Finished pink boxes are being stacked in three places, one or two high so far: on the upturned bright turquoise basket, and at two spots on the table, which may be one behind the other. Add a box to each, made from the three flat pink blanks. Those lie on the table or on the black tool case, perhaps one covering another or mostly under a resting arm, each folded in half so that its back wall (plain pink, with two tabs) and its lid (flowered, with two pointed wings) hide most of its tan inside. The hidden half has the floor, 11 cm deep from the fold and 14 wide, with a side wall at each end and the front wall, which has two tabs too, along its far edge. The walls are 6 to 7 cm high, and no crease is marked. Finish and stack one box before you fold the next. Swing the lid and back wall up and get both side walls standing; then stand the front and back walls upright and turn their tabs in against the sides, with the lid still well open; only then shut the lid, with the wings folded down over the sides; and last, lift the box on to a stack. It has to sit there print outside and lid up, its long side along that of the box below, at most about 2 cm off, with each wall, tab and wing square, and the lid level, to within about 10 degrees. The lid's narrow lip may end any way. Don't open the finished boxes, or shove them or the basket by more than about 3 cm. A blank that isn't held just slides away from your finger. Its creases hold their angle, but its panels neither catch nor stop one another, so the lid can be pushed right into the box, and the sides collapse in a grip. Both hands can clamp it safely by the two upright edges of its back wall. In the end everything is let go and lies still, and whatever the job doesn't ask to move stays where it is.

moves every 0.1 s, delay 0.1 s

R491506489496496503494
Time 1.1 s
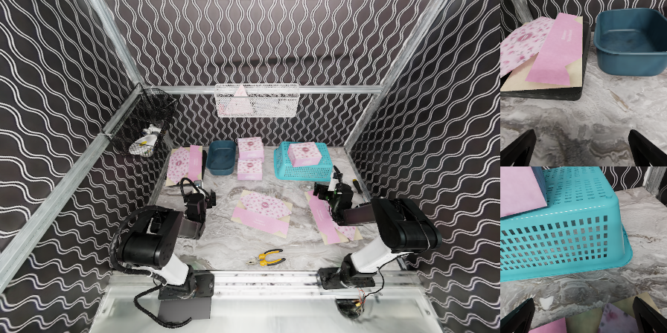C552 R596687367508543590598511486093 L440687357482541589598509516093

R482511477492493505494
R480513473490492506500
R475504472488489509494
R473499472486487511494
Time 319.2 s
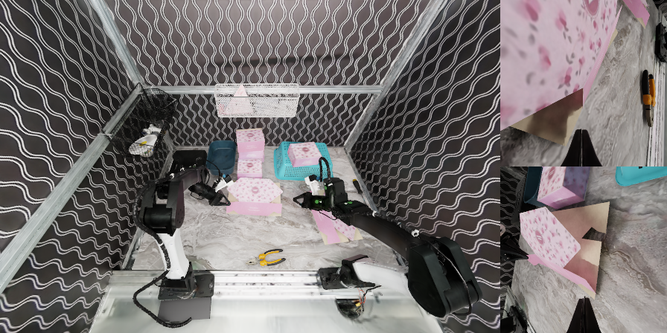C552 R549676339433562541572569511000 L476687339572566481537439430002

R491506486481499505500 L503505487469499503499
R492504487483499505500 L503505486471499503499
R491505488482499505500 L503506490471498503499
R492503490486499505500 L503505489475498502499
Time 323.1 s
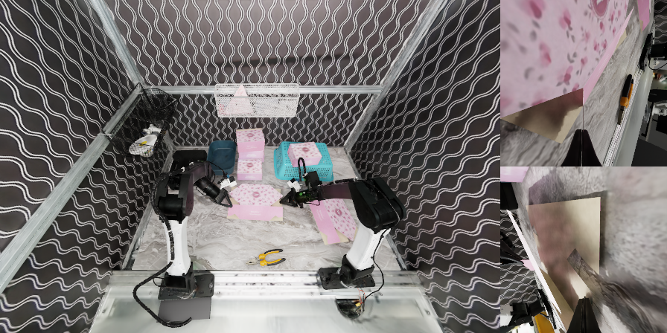C552 R538697348420560508560580493000 L478689335569565469547427451002

R499507491 L500494504533501499499
R499506490 L500495504533501499499
R499506490 L500495504533501499499
R499506490 L500495503533501499499
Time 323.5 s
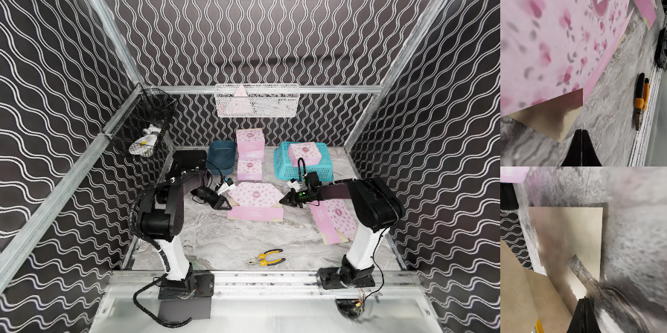C552 R537698348420560509559580494000 L478687332570570485545440434002

R499505490 L499496503533501499499
R499505491 L499496503533501499499
R499503494 L499497503533501499499
R499501498 L499497503533500499499
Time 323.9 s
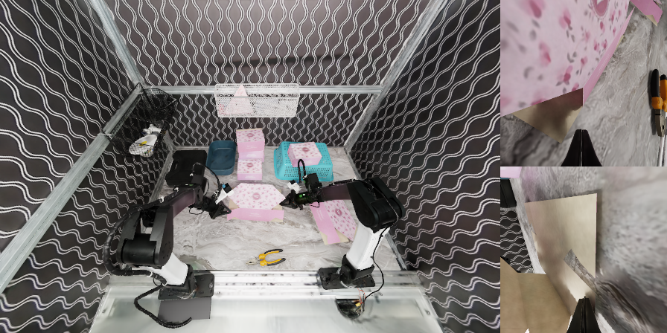C552 R537699346420560507559580493000 L478686327572569508544463418002

L498498502532500499499
L498498502532500499499
L498497502531500499499
R503486504 L498500501523500500499
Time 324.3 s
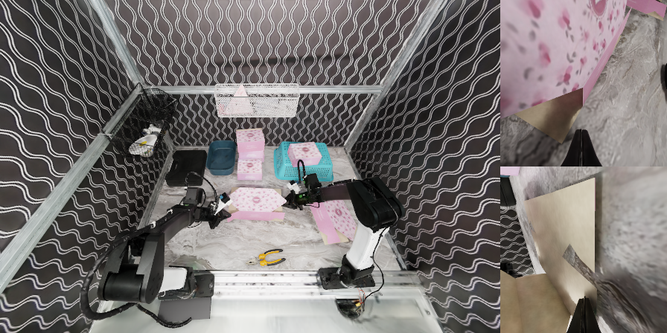C552 R537699346420559507559580493000 L478686323574563524543483411002

R506472509 L498501501515500501499
R506468511 L498502503509500501499
R497456514503500503500 L498501503506500501499
R490450513503500504500 L497501504504499501499
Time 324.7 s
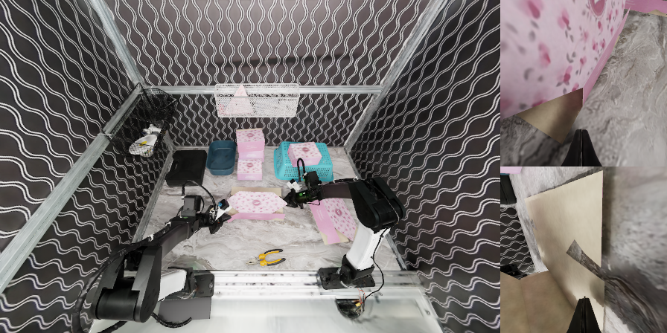C552 R537695346420560505560580493000 L478687322575558532543495410002

R485447511501499506500 L497501503503499501499
R486455510500500505500 L497500503
R484454508499500505500 L497500502
R483453507499500505500 L498500502
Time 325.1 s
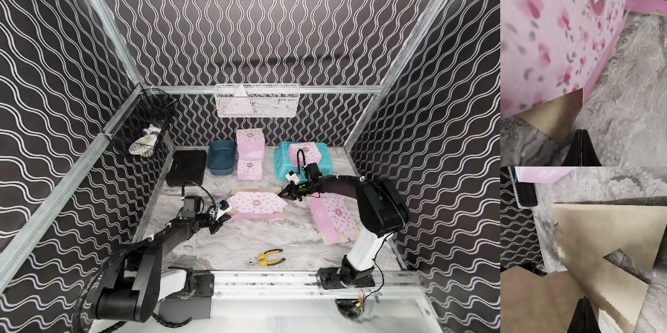C552 R534684350417556505556583496000 L478687322575558533542497410002

R481447509499500506500 L498500502
R484450509500501506500 L498500502
R479454501500498507500 L498500502
R473459494499496508500 L498500502
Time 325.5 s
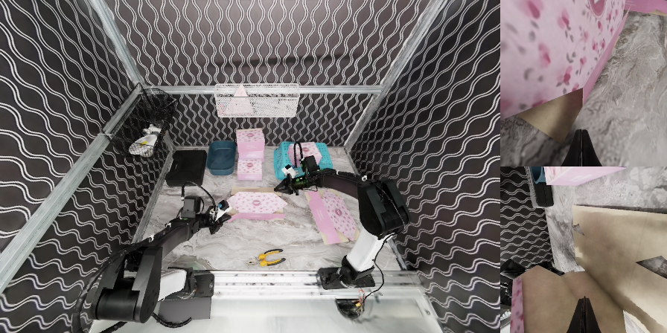C552 R528674353415552504552585497000 L478687322575557533543497410002

R466458489499493509500 L498500502
R473462493500495508500 L498500502
R480468485501495506500
R487476475501496504500
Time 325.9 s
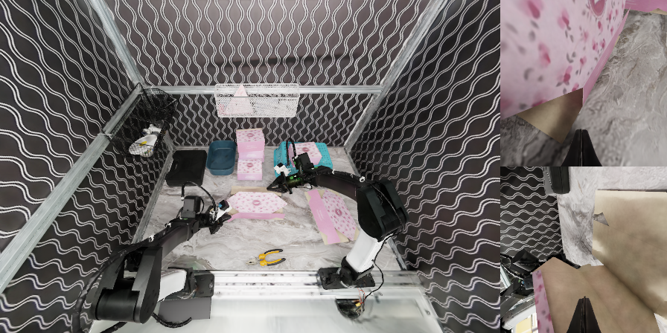C552 R519668349412547496547588499000 L478687323574558534543498410002

R490479473501496503500
R493476466501498502500
R496474467
R499476467
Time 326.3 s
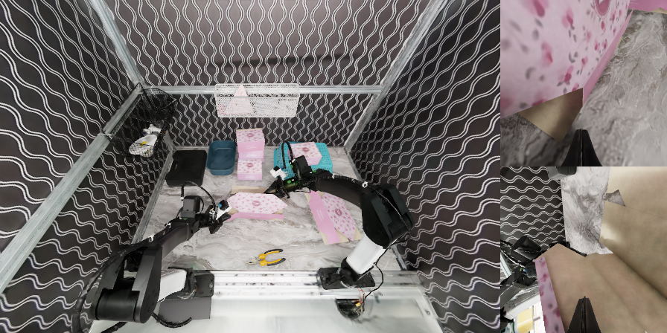C552 R515665339411545490545589501000 L477687323574558535543499410002

R499479472502503501500
R500485487503504501500
R501491497502504500500
R504497515503506497500
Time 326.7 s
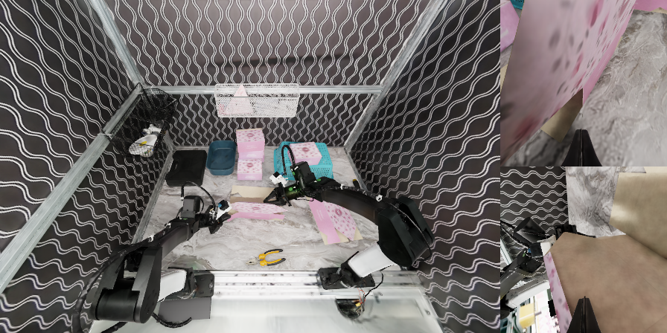C552 R514661329411544488544590502000 L477687323574558535543499410002

R507501528503508494500
R509502539503510492500 L501495496499500508499
R509503546504510491500 L502490493500500516499
R511511545504511488500 L505483493500500521499
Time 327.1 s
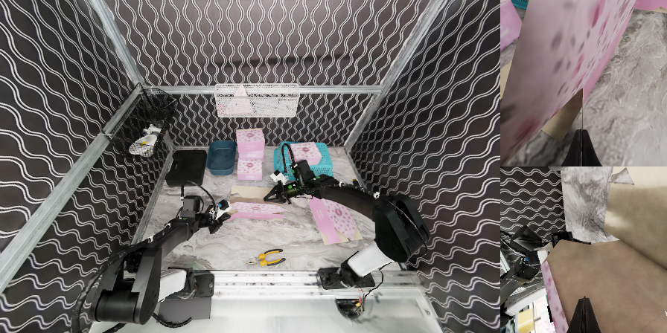C552 R515662334412547492548588500000 L477686323572559535543500410002

R512520542504510486500 L506482495500500522499
R513527541503511483500 L505484495497498521499
R512520531503509487500 L501493495496498515499
R508522522503508485500 L503495497496497510499
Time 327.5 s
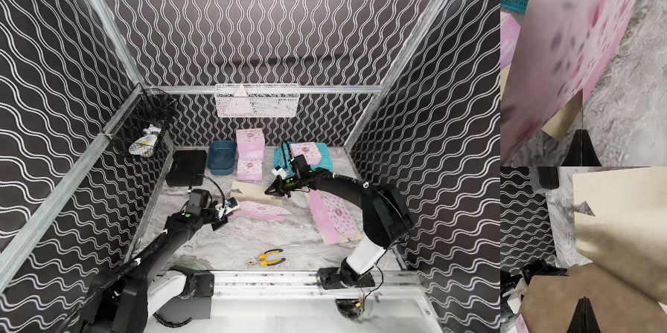C552 R517669345418557498557582496000 L481678323561570537540513409002

R505525514503506482500 L507496498495497506499
R502532513503506478500 L506502502496498496499
R501537510503506476500 L504508504497499486499
R501524507503505482500 L497520502497501478499
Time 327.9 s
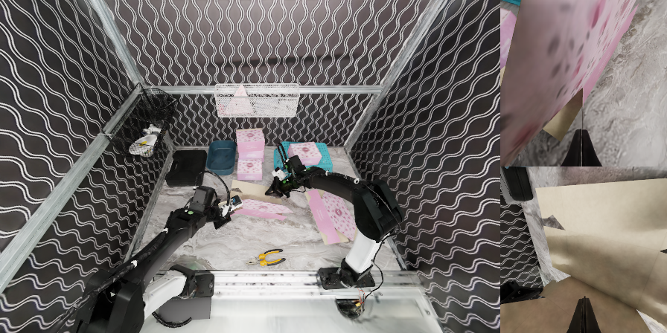C552 R517679348428570501569572494000 L481677324557574537542512410002

R501508507503505488500 L493525501498502473499
R502496510503505493500 L493520499500504471499
R502492512503505496500 L495512498504505471499
R502493510503504497500 L497503499507506471499
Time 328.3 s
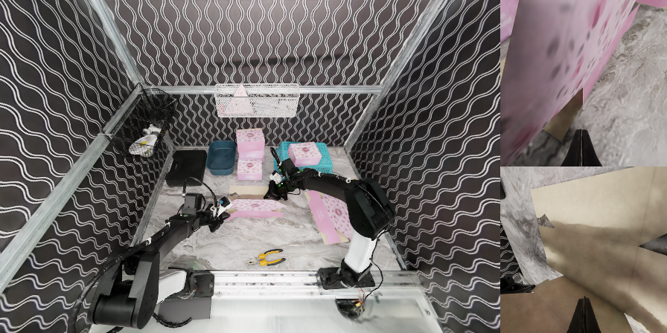C552 R517684347436577502577564494000 L476687324571561535548493413002

R503495508502504498500 L498502499507506471499
R502494508502504498500 L500503497506506479499
R502494508501504498500 L501505495506506487499
R500505505501503498500 L506504493505506502499
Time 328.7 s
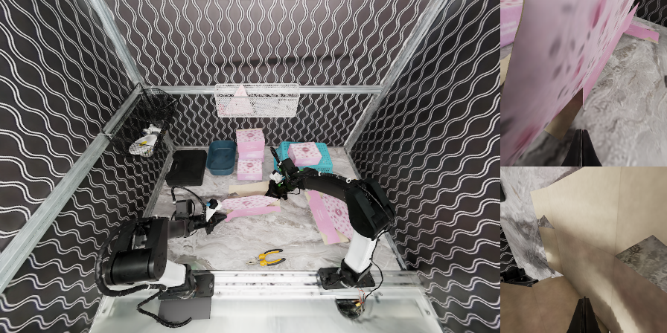C552 R517684348437578503578563493000 L473690325584541535545482413002

R497516502 L508505490503505513499
R497528498 L509502491501504520499
R498536496 L508500493499503520499
R500537495 L506501494496501517499
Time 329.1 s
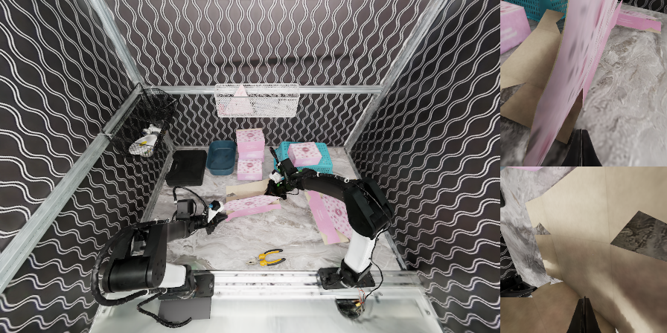C552 R516687349438578505578562493000 L474689324581547535543493410002

R500528498 L504503494494500513499
R500520499 L505502495495500509499
R500516498 L505500496495500505499
R501516496 L505499497495500503499
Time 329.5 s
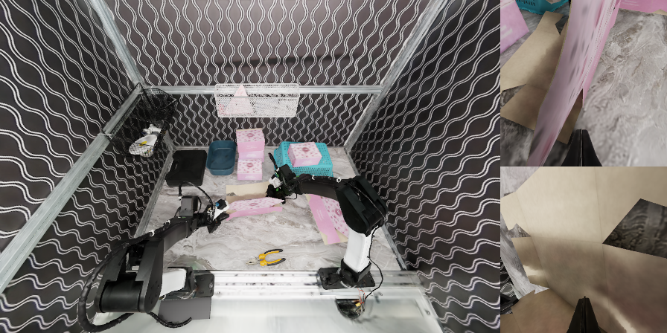C552 R516694348439579505578562492000 L476688324575557535543499410002

R502517495 L506498498495500501499
R502515495 L505498497496500501499
R502515495 L505498497497500500499
R502515495 L505499497
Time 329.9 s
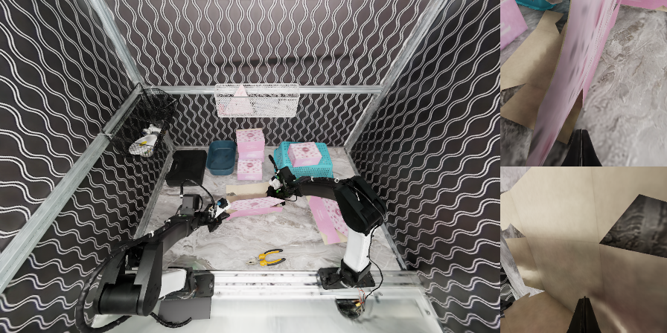C552 R516697347438578505578562493000 L476687324573559534543498410002

R503517494 L504499497
R503515494 L504499497
R503512495 L504499497
R502509496 L504499497
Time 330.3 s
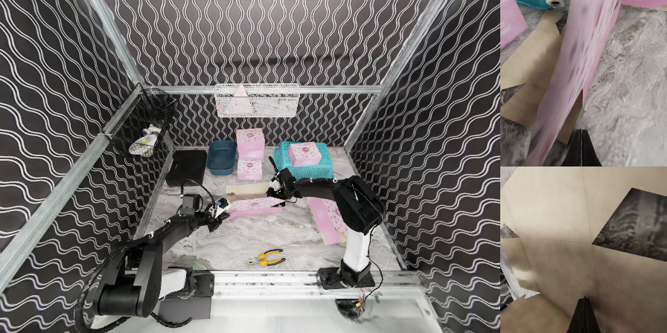C552 R517699347438578506578562493000 L476687324573560534544498410002

R502509495 L504499497
R502509495 L504499497
R503509495 L503500497
R502508496 L502500498
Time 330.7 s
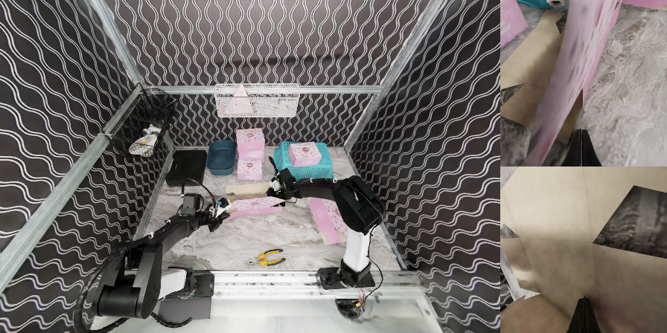C552 R517699347438578506578563493000 L476687325572560534544498410002

R503507496 L502500498
R503507495 L502500498
R503507495 L502500498
R503507495 L502500498
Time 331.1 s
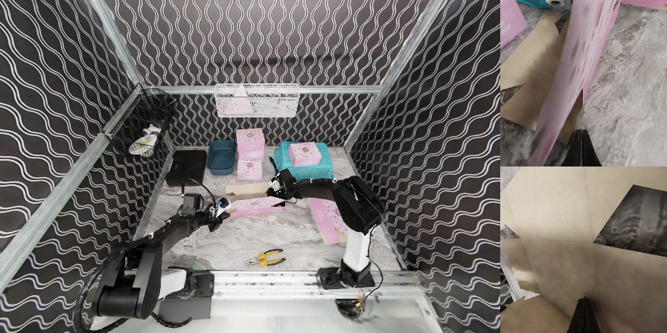C552 R516699347437577507577563494000 L476687325572560534544498410002

R503507495 L502500498
R503506495 L501500498
R503505495 L501500498
R503505495 L501500498
R503505495 L501499499506501499499
R503505495 L502498500512501500499
R503505495 L502501495511501500499
R503505495 L502503492508501500499
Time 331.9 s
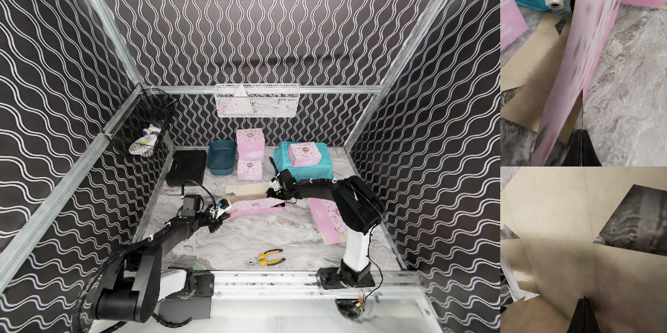C552 R516699347437577507577563494000 L477687324572559536544502410002

R503505495 L502502494505501500521
R503505495 L502502495502501499521
R503505495 L502500497502501499516
R503505495 L502496501503501498500
